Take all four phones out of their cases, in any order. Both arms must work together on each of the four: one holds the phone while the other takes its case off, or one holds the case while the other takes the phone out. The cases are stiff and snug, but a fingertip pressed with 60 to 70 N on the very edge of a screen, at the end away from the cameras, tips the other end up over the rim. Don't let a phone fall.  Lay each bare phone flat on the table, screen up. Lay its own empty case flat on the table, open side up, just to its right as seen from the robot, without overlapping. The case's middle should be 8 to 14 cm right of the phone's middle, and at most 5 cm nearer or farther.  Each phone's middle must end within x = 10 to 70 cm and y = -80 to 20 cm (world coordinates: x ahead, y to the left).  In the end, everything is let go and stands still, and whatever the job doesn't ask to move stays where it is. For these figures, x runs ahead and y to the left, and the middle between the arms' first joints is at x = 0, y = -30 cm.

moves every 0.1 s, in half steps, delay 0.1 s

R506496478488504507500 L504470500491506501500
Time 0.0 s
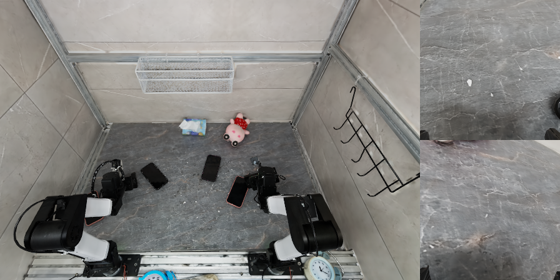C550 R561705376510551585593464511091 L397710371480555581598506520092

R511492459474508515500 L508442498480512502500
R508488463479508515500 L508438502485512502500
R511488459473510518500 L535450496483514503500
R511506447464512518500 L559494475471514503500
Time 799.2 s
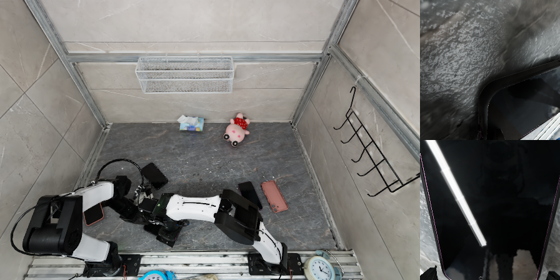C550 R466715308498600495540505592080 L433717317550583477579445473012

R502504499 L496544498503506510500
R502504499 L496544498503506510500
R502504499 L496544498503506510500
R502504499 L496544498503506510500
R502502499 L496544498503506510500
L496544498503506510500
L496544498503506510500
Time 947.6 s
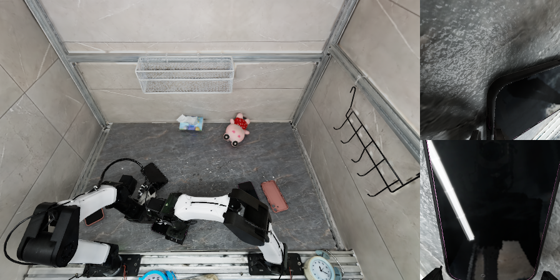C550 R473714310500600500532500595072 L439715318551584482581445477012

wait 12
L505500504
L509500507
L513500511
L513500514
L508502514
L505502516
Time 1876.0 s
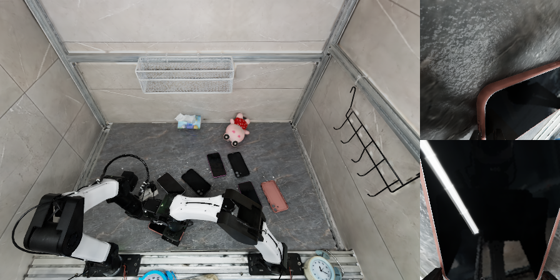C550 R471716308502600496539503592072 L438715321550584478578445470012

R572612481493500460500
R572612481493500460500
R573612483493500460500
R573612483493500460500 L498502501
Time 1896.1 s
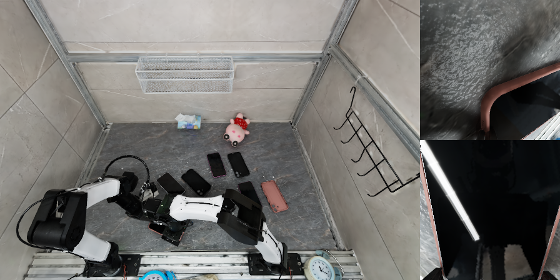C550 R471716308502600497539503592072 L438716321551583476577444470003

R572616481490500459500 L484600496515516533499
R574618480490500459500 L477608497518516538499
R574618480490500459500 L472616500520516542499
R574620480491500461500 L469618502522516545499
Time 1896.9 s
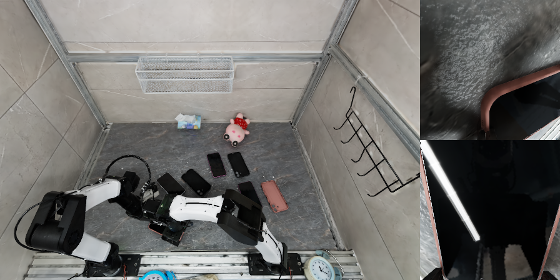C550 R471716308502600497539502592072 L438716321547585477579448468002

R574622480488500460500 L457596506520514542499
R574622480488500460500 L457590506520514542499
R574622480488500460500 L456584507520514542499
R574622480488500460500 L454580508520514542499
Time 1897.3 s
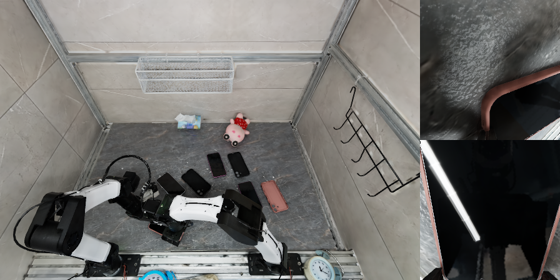C550 R471716308502600497539502592072 L438716321546586478579449468002

R574622480488500460500 L453574511517514541500
R574622480488500460500 L450570510516514539500
R574622480490500459500 L451566512516514539500
R574622480490500459500 L451564512516514539500
R574622480488500460500 L450562513516514539500
R574622480488502460500 L450560513516514539500
R500500500500500500500 L500500500500500500500
hold
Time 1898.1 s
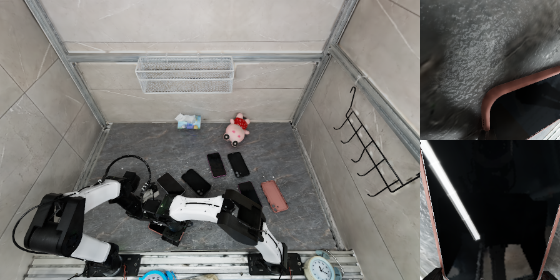C550 R471716308502600497539502592072 L438716321546586478580449468002

R506512499 L496506493
R508514498 L495506496
R508512498 L495506496
R508510498 L495504496
R506510499 L495502496
R505508497 L495500496
R505506497 L495500496
R505506497 L495500496
R505506497 L494496497
R505506497 L493490495
R505506497 L494490497497500502514
R503506498 L495490499496500498511
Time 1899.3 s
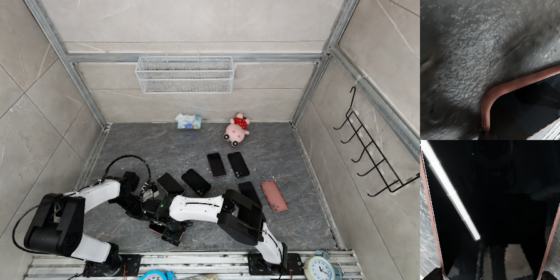C550 R471715308502600497539502592072 L438716321547586478579449468004

R505506497 L495492499496500498508
R505506497 L498496501
R504506500 L501496502
R504506500 L502494503
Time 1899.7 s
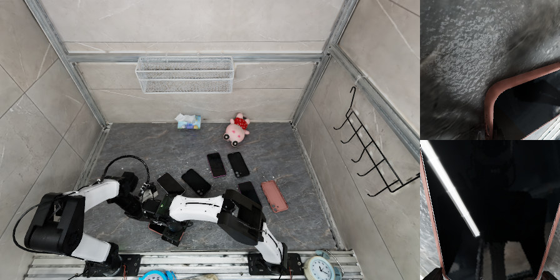C550 R471715308502600497539502592072 L437716320547585477579447469013

R504504500 L500494504
R503504498 L500494504
R503504498 L500494504
R503504498 L500494504
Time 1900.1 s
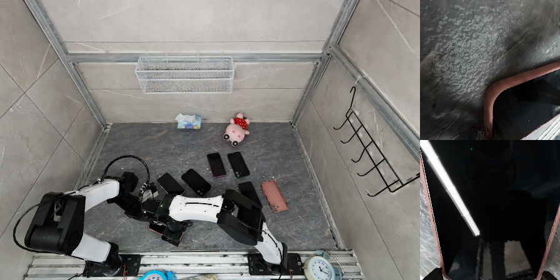C550 R471715308502600497539502592072 L437716320547585476579447469013

R504504500 L500496504
R504504500
R504504500
R503504498
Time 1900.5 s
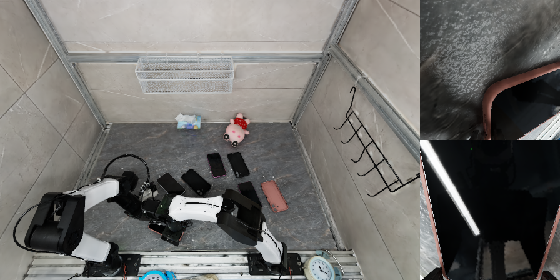C550 R471715308503600497539502592072 L437715321547585476579447469012

R508510498498500497500
R510516497499500494500
R512520497498500492500
R516524495498500492500
R518530494497500490500
R521534492496500489500
R520534495496500489500
R520534495497500490500
R521534492498500489500
R522534494498500489500
R522534494498500489500
R520534495496500489500
R520534495496500489500
R520534495497500490500
R522534494498500489500
R524540493497500488500
R527546491496500486500
R528550493495500484500
R533554492494500482500
R534560491494500482500
R538564489495500480500
R537564488495500480500
R535562489495500480500
R536562490493500481500
R537564492495500480500
R536564490495500480500
R535564489495500480500
R536564490495500480500
R536564490495500480500
R536564490495500480500 L504500502499498498500
R536564490495500480500 L506500506500496496500
R537564492495500480500 L506500506500496496500
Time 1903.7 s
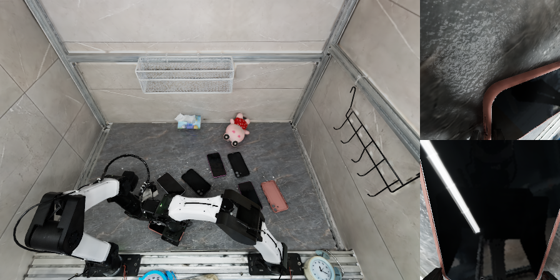C550 R471716308503600497539502592072 L438715321548585476579447469012

R537564492493500481500 L506500506
R536564490493500481500 L505500504
R536564490495500480500 L504500502
R535562489496500481500 L504500502
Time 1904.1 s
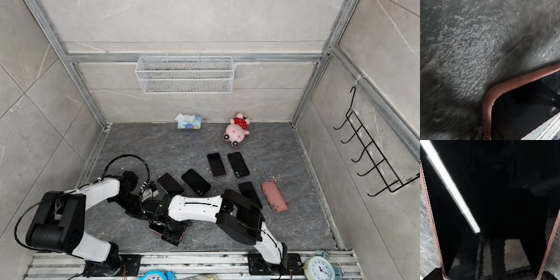C550 R471716308503600497539502592072 L438716321549584477578446469012

R536564490496500481500
R536562490494500482500
R533560492494500482500
R532560491494500482500
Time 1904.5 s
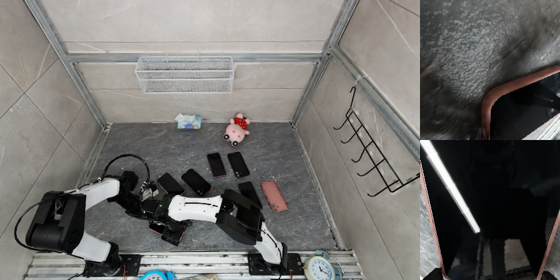C550 R471716308503600497539502592072 L438715322549584477578446470012

R533560490494500482500
R533562490496500481500
R533562490496500481500 L499502494
R533560490494500482500 L499504491
R534562491494500482500 L499504491
R534562491494500482500 L499504491
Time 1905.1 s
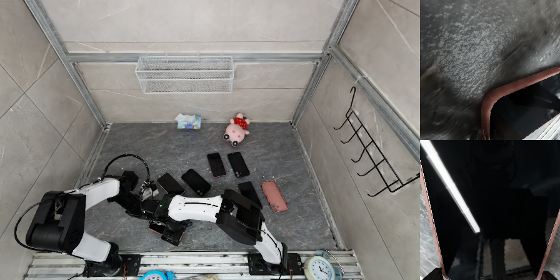C550 R471716308503600497539502592072 L438715322550584478578446470012

R532560491494500482500 L498504489
R533560490494500482500 L498504489
R533560490496500481500 L499502491
R533562490496500481500
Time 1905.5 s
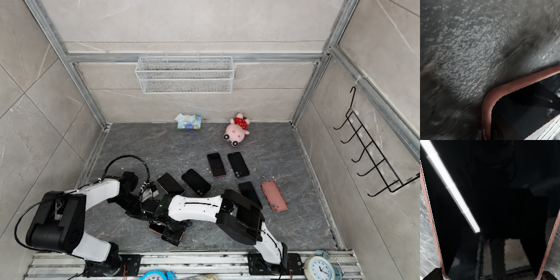C550 R471716308503600497539502592072 L438716321550584477579445471012

R533560490494500482500
R534562491494500482500
R534562491494500482500 L505500497500502500500
R532560491494500482500 L508502493500506500500
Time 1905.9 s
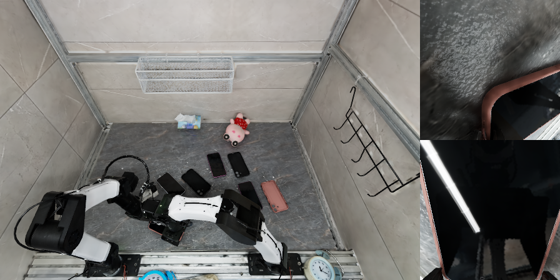C550 R471716308503600497539502592072 L438716321550584477578445471012

R532560491494500482500 L508504493
R532560491494500482500 L506504494498504501500
R535562489496500481500 L502506492496502500500
R535562489496500481500 L503508489494502501500
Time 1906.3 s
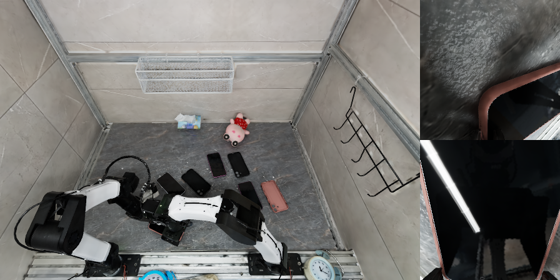C550 R471716308503600497539502592072 L439716320549584476578445470012

R534562491496500481500 L502514480489504502500
R533560492494500482500 L502518471487504501500
R533560492494500482500 L501520474488504503500
R534562491496500481500 L500522477490506503500
R534562491496500481500 L498528480494506506500
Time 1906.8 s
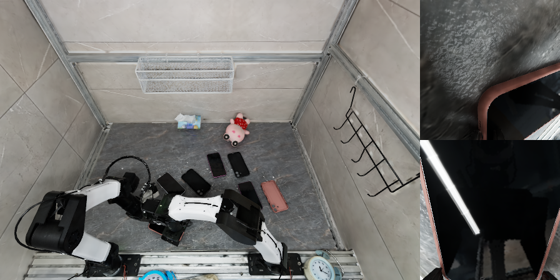C550 R471716308503600497539502592072 L439717320549584476578445470012

R534562491496500481500 L497534483495506507500
R533560492496500481500 L496540486498508508500
R533560492496500481500 L495544487499508510500
R534562491496500481500 L494548490502510511500
R536564490496500481500 L493554492503510512500
R534562491496500481500 L491556493504510514500
R533562492496500481500 L492554498505510513500
R533560492496500481500 L493552500505510513500
R534562491496500481500 L493552500505510513500
R535562493496500481500 L493552500507510512500
R535562493496500481500 L493550500507510512500
R534562491496500481500 L493550500507510512500
R534562491496500481500 L493552500505510513500
R533560492496500481500 L493552500505510513500
R533560492496500481500 L493552500505510513488
R534562491496500481500 L493550500507510512488
R537564492496500481500 L489554493505512516490
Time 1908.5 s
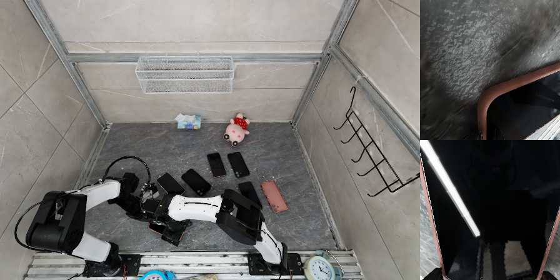C550 R471715308503600497539502592072 L439716320550584477578445470008

R534562491496500481500 L490554492502512515493
R533562492496500481500 L491548501505510513494
R533562492496500481500 L492550498505510513494
R533562492496500481500 L491550496505510513494
R535564493496500481500 L491550496505510513494
R535564493496500481500 L492548498505510513495
R534564491496500481500 L492550498505510513495
R533562492494500482500 L492550498504510514495
R533562492494500482500 L492550498504510514495
R533562492494500482500 L492550498504510514495
R533562490496500481500 L493550495504510514495
R533562490496500481500 L493550495504510514495
R533562490494500482500 L493550495505510513496
R533562492494500482500 L494548497505510513496
R533562492494500482500 L492548498505510513496
R533562490494500482500 L494550497503510512496
R533562490494500482500 L494562494505512516496
R533562490494500482500 L493570495506514518496
R533562490496500481500 L489578497510514522496
R533562490496500481500 L487586498512514525496
R533564490494500482500 L484590500514516529496
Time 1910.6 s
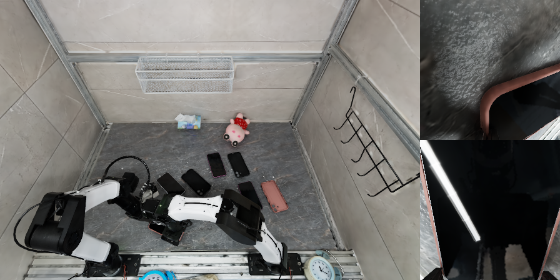C550 R471715308504600497539501592072 L439716320549584477578446469005

R533562492494500482500 L479596500516516532496
R533562492494500482500 L476598502517514534496
R532562491494500482500 L474600503518514536496
R533562490494500482493 L474598503517514534496
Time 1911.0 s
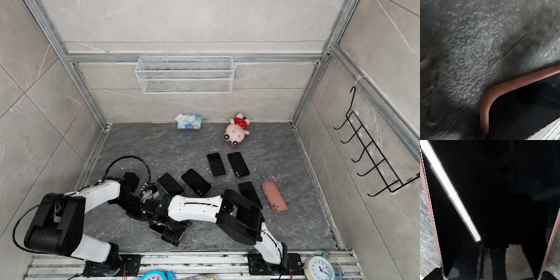C550 R471715308504600497539501592072 L438716320547585478579448468005

R534562491494500482493 L473598504515514533496
R533562492494500482494 L473596504514514531497
R533562492494500482495 L473596504515514530497
R533562492494500482495 L473594504515514530497
R533562492494500482505 L473594504514514531497
R533562492494500482500 L473594504514514531497
R534562491494500482500 L471592506514514531497
R533562492494500482500 L477578504512512528497
R533560492494500482500 L480564502510512524497
R533560492494500482500 L481554504509510523497
R534562491494500482500 L480548505509510523497
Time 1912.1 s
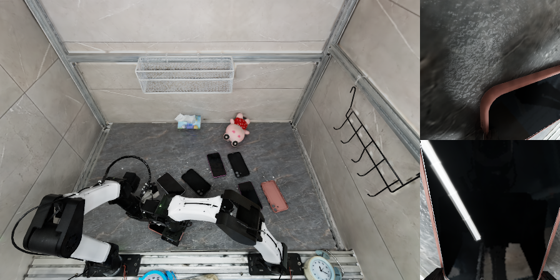C550 R471715308504600497539501592070 L438716320546586479580449467005

R534562491494500482500 L481540504507510519497
R533560492494500482500 L483532503506508518497
R533560492494500482500 L484528496502508515497
R533560492494500482500 L487524494499506514497
R534562491494500482500 L490522494498506513497
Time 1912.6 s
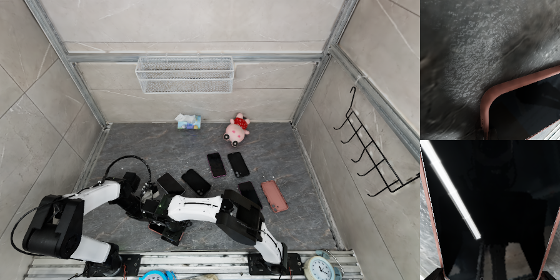C550 R471715308504600498539501592067 L438716320545587479580450467003

R533560490494500482500 L489524493498506513500
R531560489494500482500 L490524492498506513500
R531560489494500482500 L490524492498506513500
R533562490494500482500 L490526492498506513500
R500500500500500500500 L500500500500500500500
R500500500
R503502498 L500500500
R503502498
R503502498
R503502501
R503502501
R503504501
R503504498
R503502498
R503504498
R502504499
R504504500 L498496501
R504504500 L497490502
R503502501 L499490505497498495514
R503502498 L501492509493496488511
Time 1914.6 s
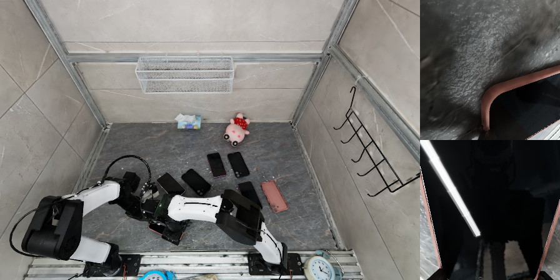C550 R471715308504600498539501592066 L438716320545587480580451467002

R503502498 L502494508494498490508
R503502498 L501496506495500491500
L503494505
L501492506
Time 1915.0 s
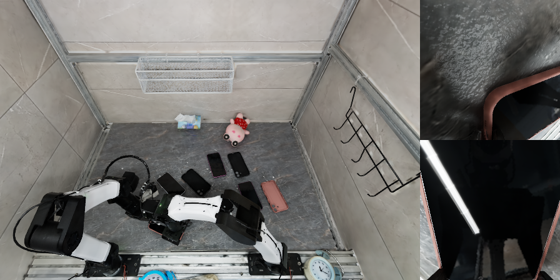C550 R471715308504600498539501592065 L438716321548585478579447469012

L501492506
L499492505
L499492505
L499494503
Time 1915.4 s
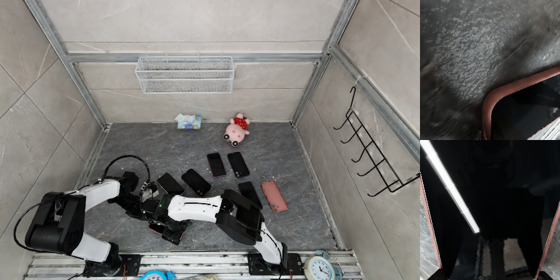C550 R471715308504600498539501592065 L438716322549584478578446469012

hold
hold
hold
hold
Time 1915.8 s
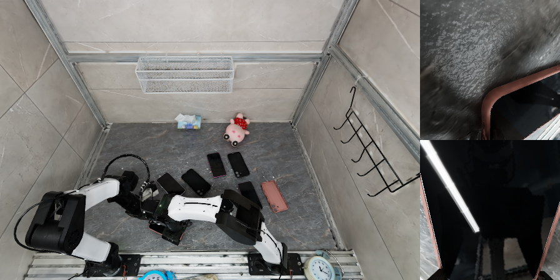C550 R471715308504600498539501592065 L438715321549584477578446469012

R498500501502500503500
R494500501505500509500
R494494501503500510500
R494490501502502508514
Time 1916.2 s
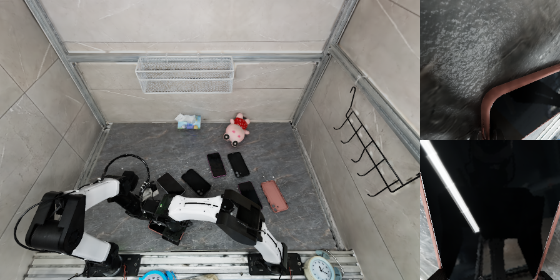C550 R471715308503600498539501592065 L438715321549584477578446469012

R492490498503502505514
R490490494500500504509
R487492489
R487492489
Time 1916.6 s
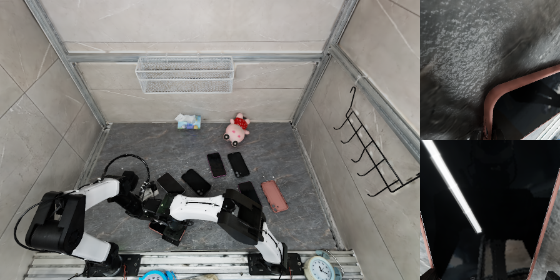C550 R471715310503600499540499592079 L438715321549584477578446469012

R487492489501500506500
R487492489
R487492489
R487492489501498506500
R487492489501498506500
R487492489501498506500
R487492489501498506500
R487492489501498506500
R488492491501498506492
R488492491501498506492
R489492493501498506495
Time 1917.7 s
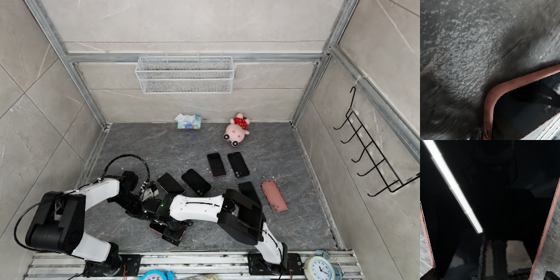C550 R471715309503600499540500592072 L438715321549584477578446469012

R492492498
R493492500
R493492500
R493492500
R493492500
R493492500
R493492500
R493492500
R493492500
R493492500
R493492500
R493492500
R493492500
R493492500
R493492500
R493484500
R493476500
R493470500
R493462500
R493462500
R491464501
R489466502501500506500
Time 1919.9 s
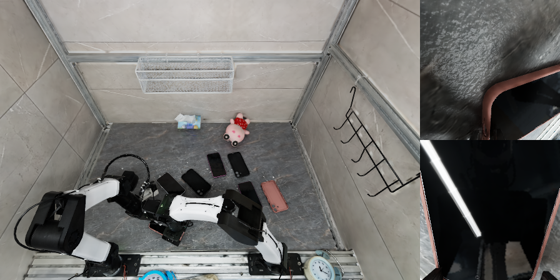C550 R472715309504600499540500592071 L438715321549584477578446469012

R488466503502500508500
R483466503502500508500
R481466504502500511500
R480468505502500511500
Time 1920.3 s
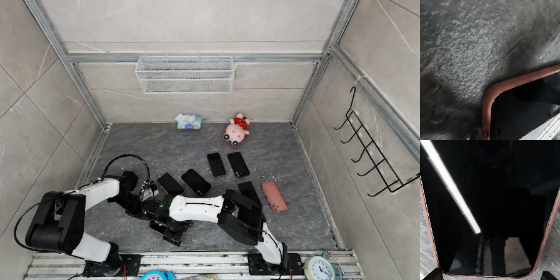C550 R472714308505600498539500592071 L438715321549584477578446469012

R484474505503500510500
R489478504502500508500
R492484502501500506500
R494490501
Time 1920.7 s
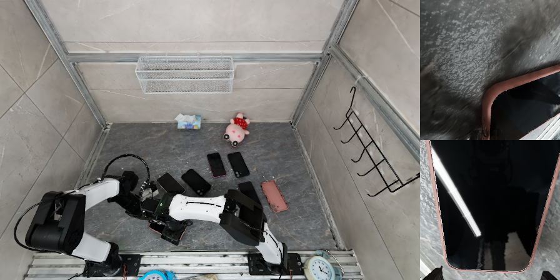C550 R471711309502600499539500592071 L438715321549584477578446469012

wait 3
R497508499
R498514497
R497518495500502500500
R498524492
R499530491499504498500
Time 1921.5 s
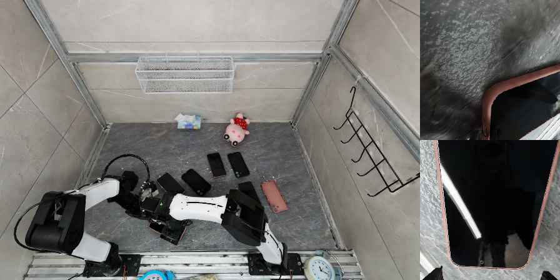C550 R470711308501600499539500592071 L438715321549584477578446469012

R503530494
R506528494
R507526496
R507524496
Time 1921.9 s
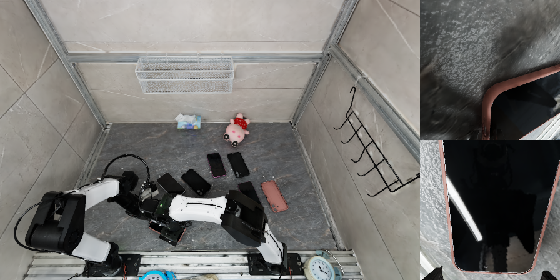C550 R469711308500600500540500592071 L438715321549584477578446469012

R509524495
R510526497
R509524495
R505518497
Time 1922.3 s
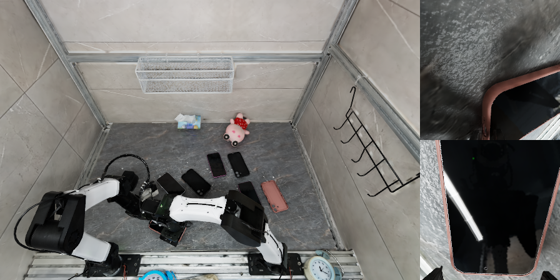C550 R470712308500600499541500591071 L438715321549584477578446469012

R502514499
R502512499
R503506501
hold
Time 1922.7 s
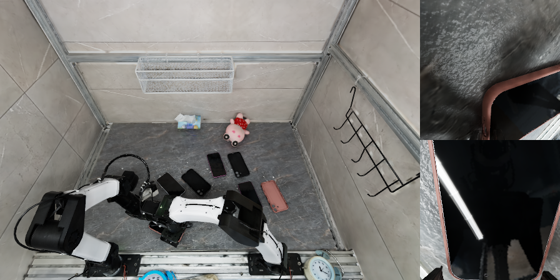C550 R470714308501600499541500591071 L438715321549584477578446469012

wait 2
R503500501
R504500502500502500500
R502500503
R502498503
R500496504
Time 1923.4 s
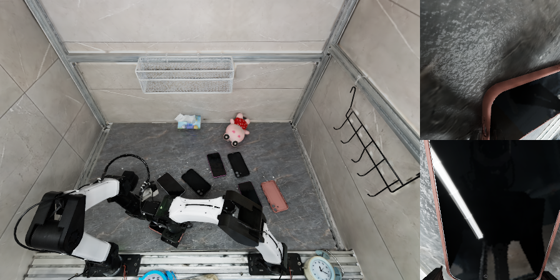C550 R470715307502600499541500591071 L438715321549584477578446469012

R499498503
hold
hold
hold
hold
hold
hold
hold
hold
hold
hold
hold
hold
hold
hold
hold
hold
hold
hold
hold
hold
hold
R499498503
R499498503
R499498503
R499498503
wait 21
R501498502
hold
hold
hold
hold
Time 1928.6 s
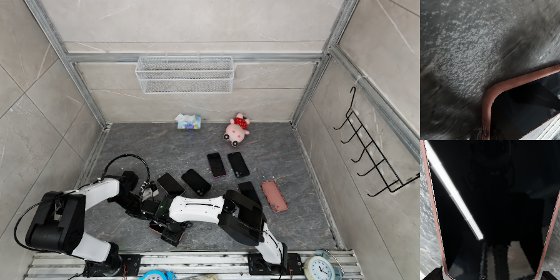C550 R470714308501600499542500591071 L438715321549584477578446469012

hold
R499504498
R499508498
R499512498
R501514497
R507522496500500496500
R511526496499500494500
R515530494498500492500
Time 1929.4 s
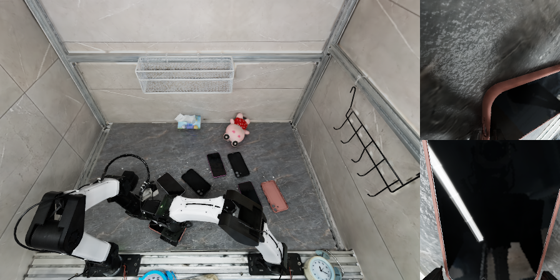C550 R469714308500600499542501591071 L438715321549584477578446469012

R521536492498500489500
R524540490496500486500
R527544491496500486500
R524542490496500486500
